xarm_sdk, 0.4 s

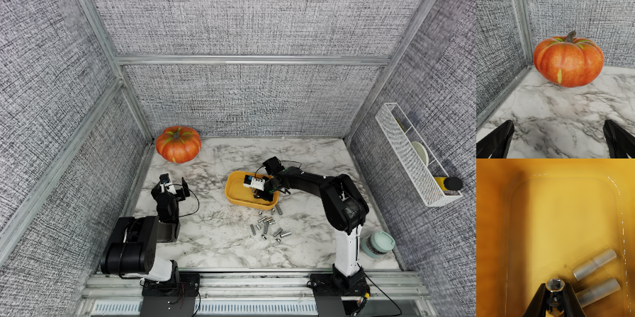R 360 -24 24, 10 50 -86, 98 -21 0, 17. L 366 350 124, 96 23 -18, 23 -97 0, 92. Camera -109 66 872, 63 0 -78, 0 -100 0
right.set_servo_cartesian([360.3, -24.4, 24.0, -179.7, -30.6, 77.7])
right.set_gripper_position(156)
left.set_servo_cartesian([366.0, 349.9, 123.9, -179.0, -79.7, 12.5])
left.set_gripper_position(850)

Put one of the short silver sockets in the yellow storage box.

right.set_servo_cartesian([360.7, -23.2, 23.6, -179.0, -31.4, 77.6])
right.set_gripper_position(0)
left.set_servo_cartesian([366.0, 349.9, 124.1, -178.9, -79.7, 12.5])
